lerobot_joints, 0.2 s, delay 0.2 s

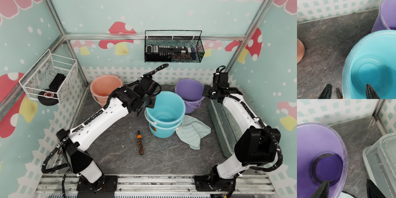R joints 0 92 83 -36 9 14, 452 -330 231, 70 -17 -70, -27 -96 -4, 51. L joints -45 92 100 -56 -20 -22, 339 50 295, 68 -20 -71, -26 -97 2, 41. Camera -128 59 848, 64 -2 -77, 0 -100 2
{"right_j1.pos": 0.1, "right_j2.pos": 92.4, "right_j3.pos": 82.6, "right_j4.pos": -35.5, "right_j5.pos": 9.0, "right_j6.pos": 13.6, "right_grip.pos": 55, "left_j1.pos": -45.4, "left_j2.pos": 92.5, "left_j3.pos": 99.7, "left_j4.pos": -56.5, "left_j5.pos": -19.6, "left_j6.pos": -21.7, "left_grip.pos": 45}

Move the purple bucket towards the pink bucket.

{"right_j1.pos": -0.2, "right_j2.pos": 98.3, "right_j3.pos": 81.0, "right_j4.pos": -28.3, "right_j5.pos": 8.6, "right_j6.pos": 13.7, "right_grip.pos": 55, "left_j1.pos": -39.7, "left_j2.pos": 90.2, "left_j3.pos": 99.0, "left_j4.pos": -58.5, "left_j5.pos": -21.4, "left_j6.pos": -24.7, "left_grip.pos": 45}
